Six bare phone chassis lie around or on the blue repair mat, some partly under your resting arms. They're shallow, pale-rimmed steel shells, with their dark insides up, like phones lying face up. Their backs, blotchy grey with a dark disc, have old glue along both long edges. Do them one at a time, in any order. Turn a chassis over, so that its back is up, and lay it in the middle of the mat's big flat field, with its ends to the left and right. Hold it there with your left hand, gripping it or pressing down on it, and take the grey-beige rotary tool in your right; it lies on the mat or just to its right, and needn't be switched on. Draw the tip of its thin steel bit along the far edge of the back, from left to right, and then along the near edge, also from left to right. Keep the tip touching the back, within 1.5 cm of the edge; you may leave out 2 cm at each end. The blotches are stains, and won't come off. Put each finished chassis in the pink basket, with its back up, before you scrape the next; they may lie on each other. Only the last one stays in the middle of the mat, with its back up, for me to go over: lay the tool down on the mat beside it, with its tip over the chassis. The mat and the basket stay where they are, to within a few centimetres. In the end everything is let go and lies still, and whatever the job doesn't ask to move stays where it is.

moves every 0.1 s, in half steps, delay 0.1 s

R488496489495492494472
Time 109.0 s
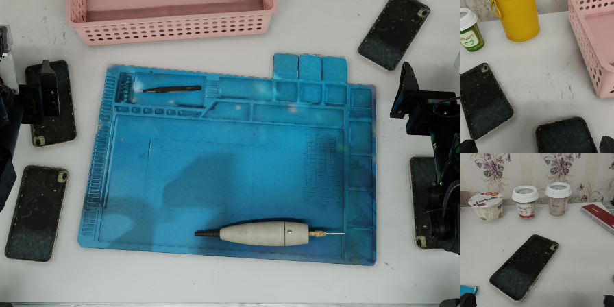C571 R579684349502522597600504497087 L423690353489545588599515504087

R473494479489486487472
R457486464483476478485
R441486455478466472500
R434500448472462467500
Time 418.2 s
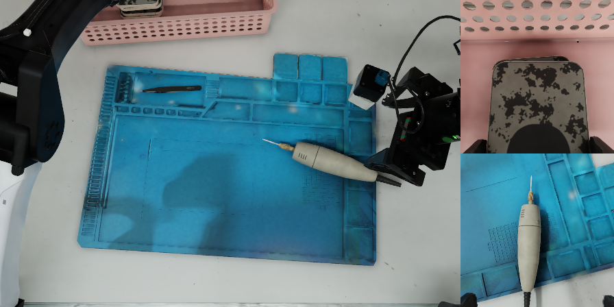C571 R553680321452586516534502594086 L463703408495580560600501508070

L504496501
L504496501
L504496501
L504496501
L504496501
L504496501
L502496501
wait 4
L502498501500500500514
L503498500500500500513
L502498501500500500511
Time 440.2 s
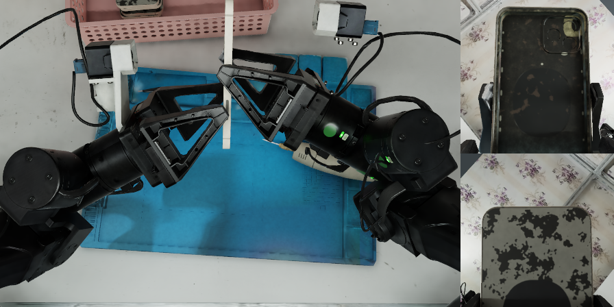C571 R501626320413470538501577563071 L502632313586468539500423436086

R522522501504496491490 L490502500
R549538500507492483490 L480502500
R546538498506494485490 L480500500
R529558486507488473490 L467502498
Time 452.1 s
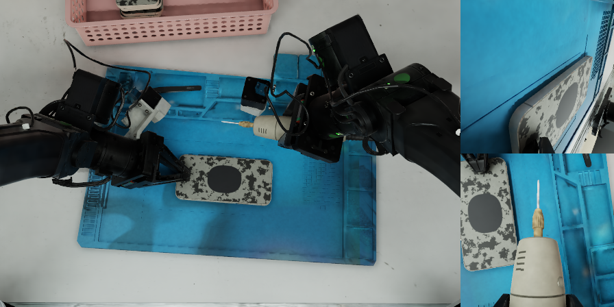C571 R520688326463592515520492598035 L487709316580560494560420496000

R473492490490496459490 L494510501
R472506487492496470490 L494510501
R474516484492496477490 L494510501
R460518491493494483490 L494510501
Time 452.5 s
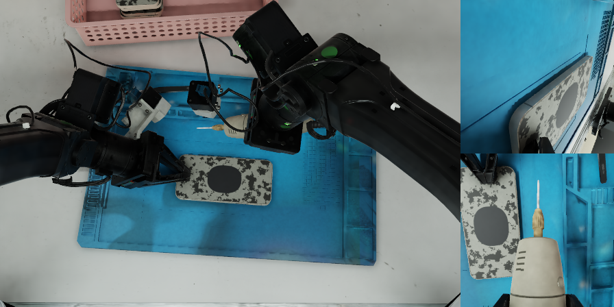C571 R512688327478597512513491599035 L487709316580560493560420496000

R453512491494492488490 L494510501
R464506492496494492490 L494510501
R473502496496496495490 L494510501
R479502495496496495490 L496510499
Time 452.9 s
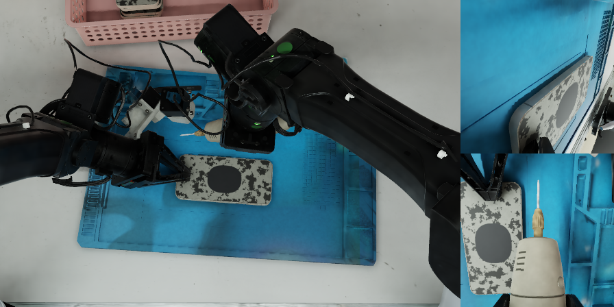C571 R505690326481598510508491599035 L487709316580560493560420496000

R479504495495496497490 L496510499
R479506492497496498490 L494510501
R481504492 L494510501
R481502492497496498490 L494510501
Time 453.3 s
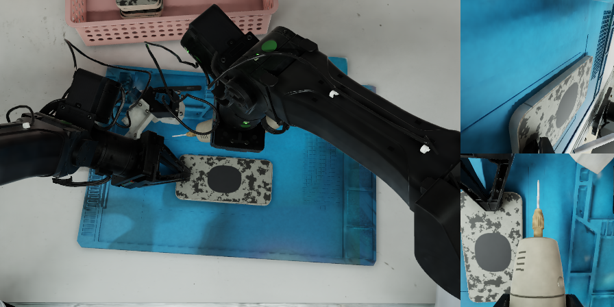C571 R502691326482598509505492600035 L487709316580560493560420496000

R479502495 L494510501
R483502496 L494510501
R490502493 L494510501
R496500492 L496510499
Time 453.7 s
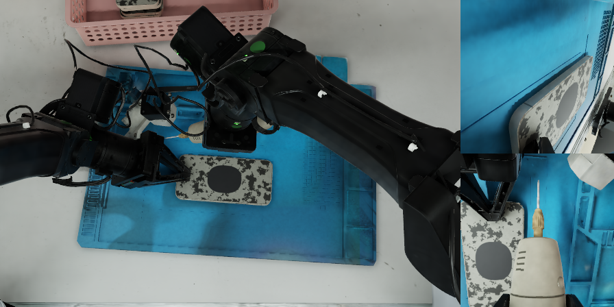C571 R499692327482598509504492600035 L487709316580560493560420496000

R497498493 L496510499
R497498493 L494510501
R496498495 L493510500
R499500494 L494510501
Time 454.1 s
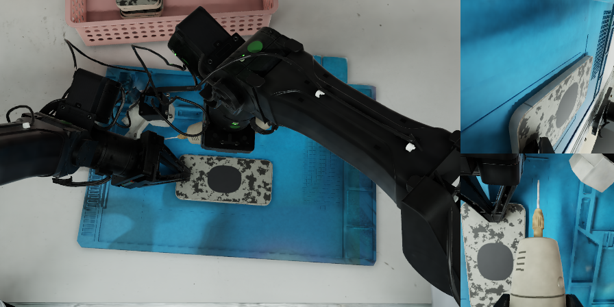C571 R499691326483598508504492600035 L487709316580560493560420496000

L494510501
L494510501
L494510501
L496510499
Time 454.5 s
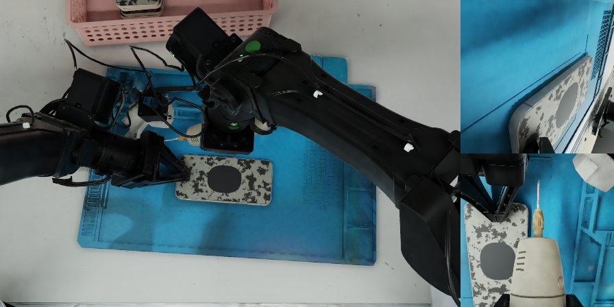C571 R499691326483598508504493600035 L487709316580560493560420496000

L496510499
R517514490495500497490 L493510500
R536526481491502491490 L493510500
R539528479491502491490 L493510500
R537524479493502493490 L496510499
R521506488 L496510499
R513496495 L494510501
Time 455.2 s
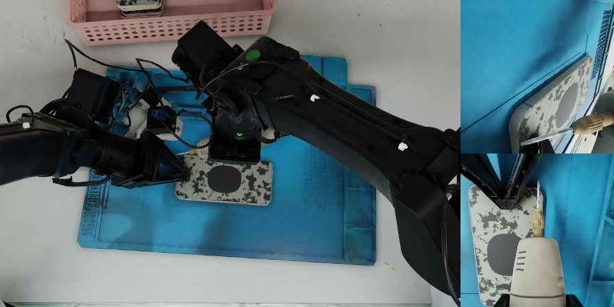C571 R503696322488599503504498600035 L487709316580560493560420496000

R510490500 L493510500
R510490500 L493510500
R510490500 L496510499
R510490500 L496510499
R509488501 L494510501
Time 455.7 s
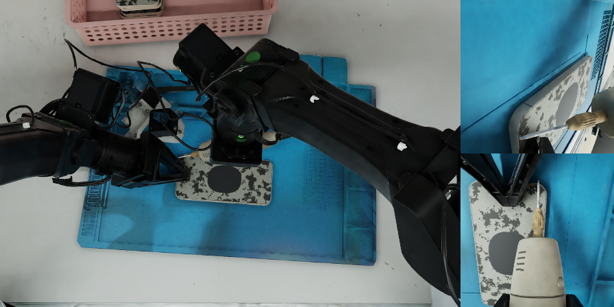C571 R503697321489599502504498600035 L487709316580560493560420496000

R504486505 L493510500
R504500501500500500490 L493510500
R506518495495498497490 L494510498
R513528492493500493490 L496510499
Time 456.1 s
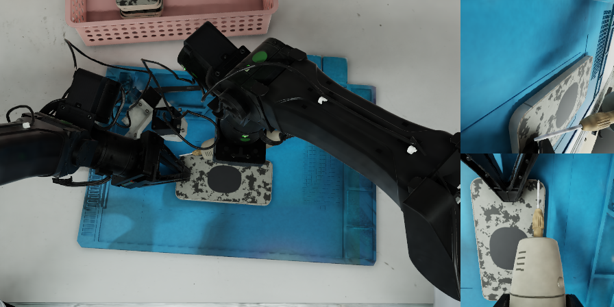C571 R504695322488599503505497600035 L487709316580560493560420496000

R519534494491502491490 L496510499
R529530494491504491490 L494510501
R537528492491504491490 L493510500
R543522489493506493490 L493510500
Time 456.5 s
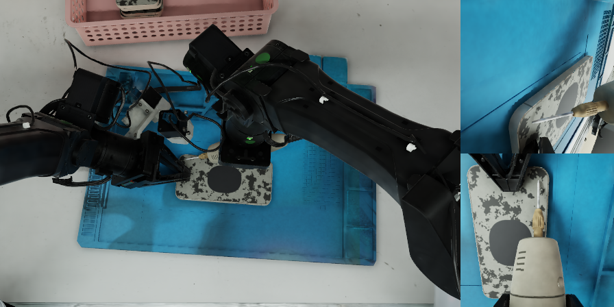C571 R507698321489599500507500600035 L487709316580560493560420496000

R548516488493506493490 L494510501
R555514485493508490490 L496510499
R556512486493508490490 L494510501
R556510483493508490490 L494510501
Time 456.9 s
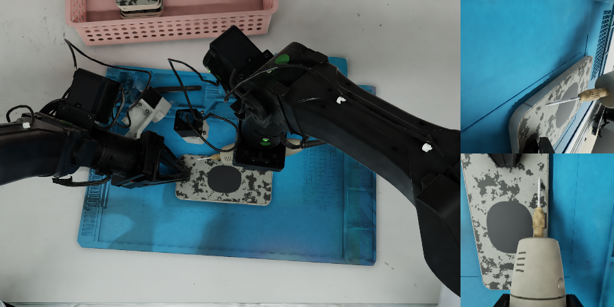C571 R513699320489599499511502599035 L487709316580560493560420496000

R554510482493508490490 L493510500
R554508482493508490490 L496510499
R554508482493508490490 L494510498
R556508481491508491490 L494510501
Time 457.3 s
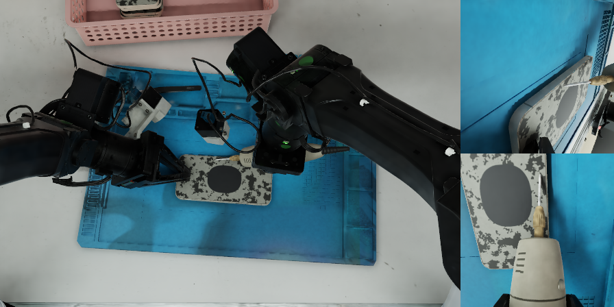C571 R520699319491600499516502599035 L487709316580560493560420496000

R554508479491508491490 L494510501
R552508478493508493490 L494510501
R551508477493508493490 L494510501
R551508477493508493490 L493510500
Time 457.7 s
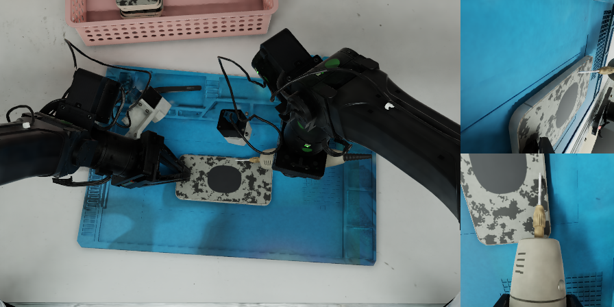C571 R528699317493600498522504598035 L487709316580560493560420496000

R550508482492510494490 L496510499
R548508480492510494490 L496510499
R549508479492510494490 L494510501
R539486476501506498490 L493510500
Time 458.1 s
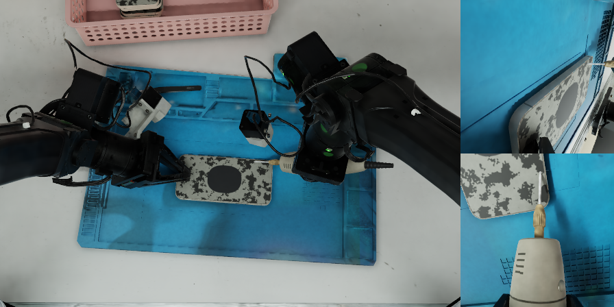C571 R535699316493600497528504596035 L487709316580560493560420496000

R532464476508504503490 L493510500
R491464471509492501490 L494510501
R454474468504482498490 L496510499
R436496462499476492490 L496510499
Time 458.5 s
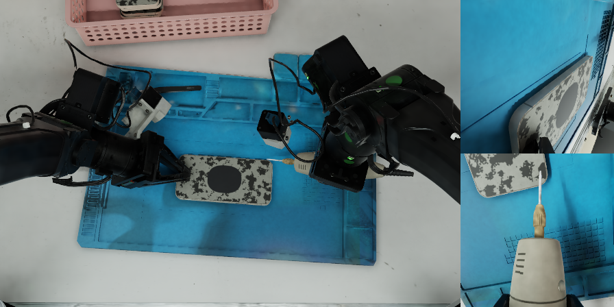C571 R536693313491599504527498596035 L487709316580560493560420496000

R422500462497474490490 L493510500
R422498469497476490490 L493510500
R426500472498480489490 L493510500
R423502477498480489490 L494510498
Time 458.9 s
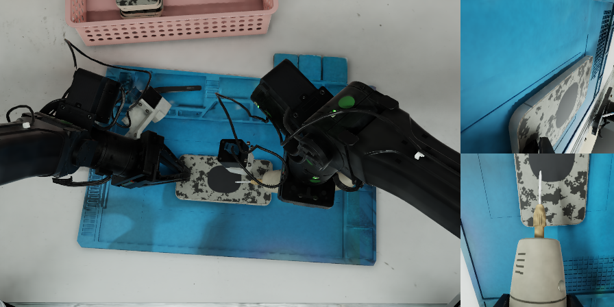C571 R523691307492600504511497599035 L487709316580560493560420496000

R420506482498482489490 L494510498
R423508487499484492490 L496510499
R426514494497486493490 L494510501
R434516500499488494490 L494510501
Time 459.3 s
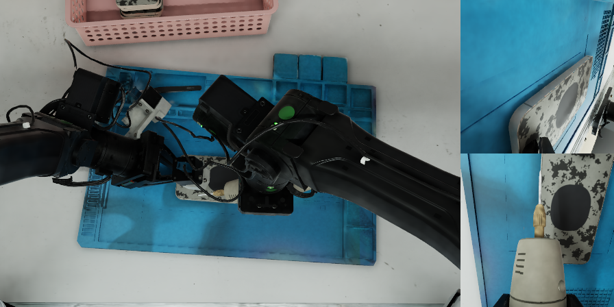C571 R510691304493600504500496600035 L487709316580560493560420496000

R439518506499492494490 L493510500
R448518504499492494490 L496510499
R459518503499494494490 L496510499
R467516501497496493490 L494510501
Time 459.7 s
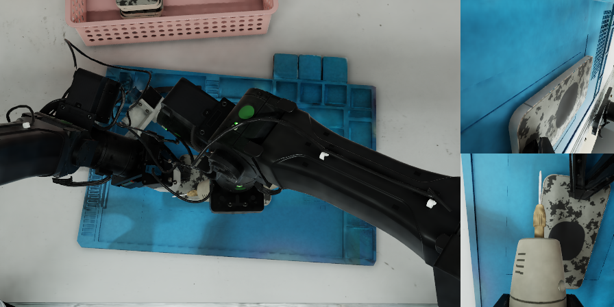C571 R502691306493600505496495600035 L487709316580560493560420496000

R471516499497496493490 L493510500
R473516500496496495490 L493510500
R475518497496496495490 L494510498
R477520498496496495490 L494510498
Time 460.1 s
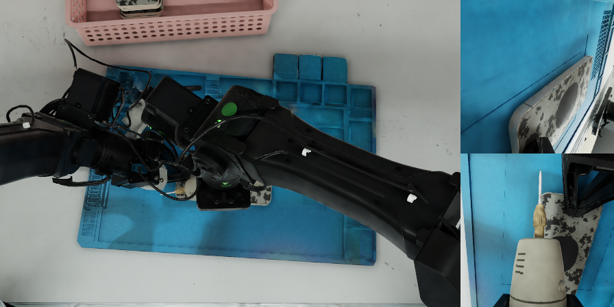C571 R498692307493600505495494600035 L487709316580560493560420496000

R475520497496496495490 L494510501
R476518495496496495490 L493510500
R482518494496496495490 L494510498
R487516494496496495490 L496510499
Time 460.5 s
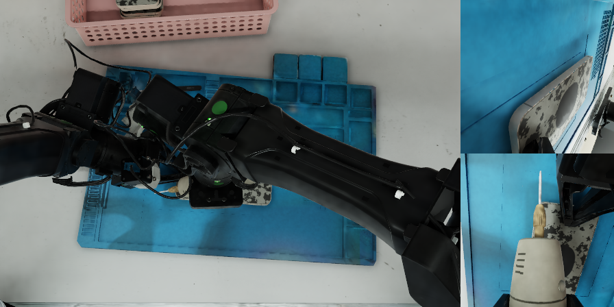C571 R496692307492600505494494600035 L487709316580560493560420496000

R493516493497498493490 L496510499
R493516493497498493490 L493510500
R493516493497498493490 L493510500
R492518494496498495490 L493510500
R493516495496498495490 L494510498
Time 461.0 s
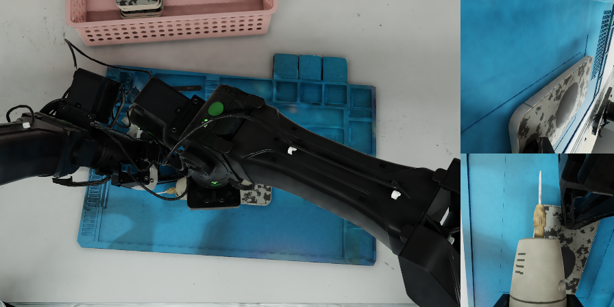C571 R495693307493600505493495600035 L487709316580560493560420496000

R498510496 L494510498
L494510501
L493510500
L493510500
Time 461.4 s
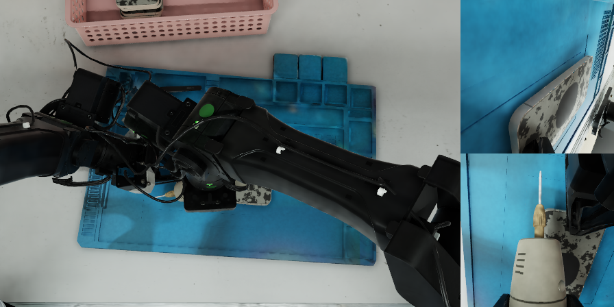C571 R495694306495600504493496600035 L487709316580560493560420496000

L494510498
L496510499
R526504509498506496490 L496510499
R553510516496512495490 L493510500
R556512515495514494490 L493510500
R554510514496512495490 L493510500
R531494508500506500490 L494510501
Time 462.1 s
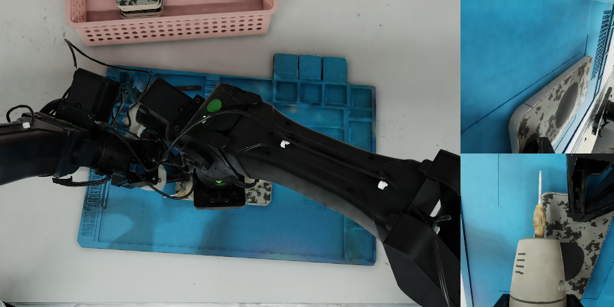C571 R500697308499600501497499600035 L487709316580560493560420496000

R517490500 L496510499
R513488499 L494510498
R512488501 L493510500
R512488501 L493510500
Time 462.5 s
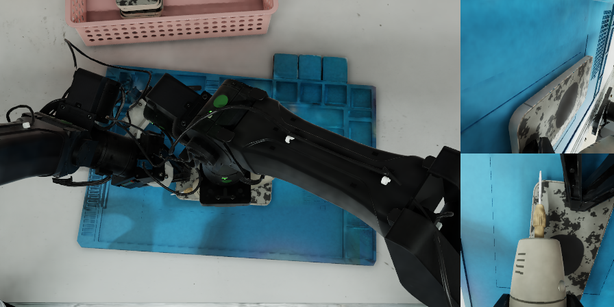C571 R501697308499600501498499600035 L487709316580560493560420496000

R512490501 L494510498
R509490501 L496510499
R505494503 L494510498
R509506501498502499490 L493510500
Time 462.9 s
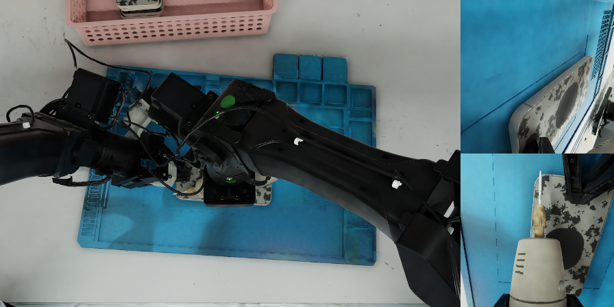C571 R503695308498600502499498600035 L487709316580560493560420496000

R513516499496502495490 L493510500
R518522498495504494490 L494510501
R518524498493504493490 L496510499
R528522495493504493490 L494510498
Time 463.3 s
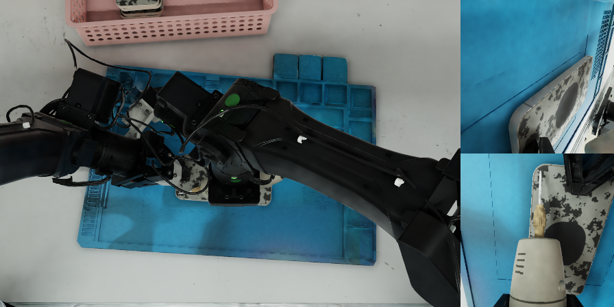C571 R505697308500600500500500600035 L487709316580560493560420496000

R532518493493504493490 L493510500
R540514489495506494490 L493510500
R549512486494506491490 L496510499
R556510483494506488490 L496510499
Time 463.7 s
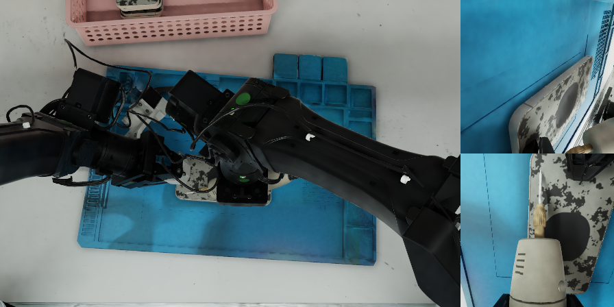C571 R509698308499600499503501600035 L487709316580560493560420496000

R556508486494508488490 L493510500
R556508483494508488490 L493510500
R559506483494508488490 L493510500
R557506482494508488490 L494510501
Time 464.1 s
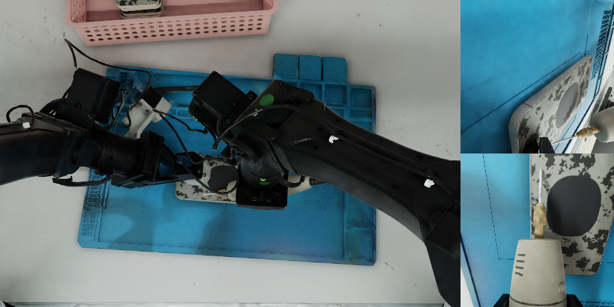C571 R515698307501600497507502600035 L487709316580560493560420496000

R556506483493508490490 L494510498
R556506483494508491490 L494510498
R557506482494508491490 L494510498
R556506481494508491490 L494510498
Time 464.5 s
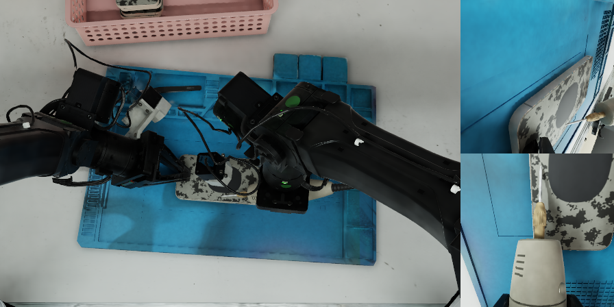C571 R523698305503600496513504599035 L487709316580560493560420496000

R552506483494508491490 L493510500
R552506483494508491490 L493510500
R552506483494510491490 L494510498
R554506479493510493490 L494510498
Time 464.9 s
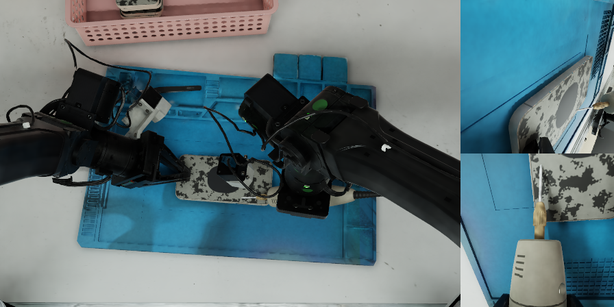C571 R530699303503600495518504598035 L487709316580560493560420496000

R554504479493510493490 L494510498
R545486478501508498490 L493510500
R535466478511504505490 L494510498
R517476493510496520490 L496510499
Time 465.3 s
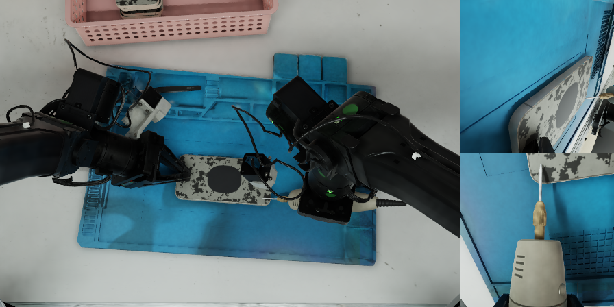C571 R537697301502600497523502597035 L487709316580560493560420496000

R504496512508492530490 L494510498
R493524527502486536490 L493510500
R480532532503480541490 L493510500
R467530536506476546490 L494510498
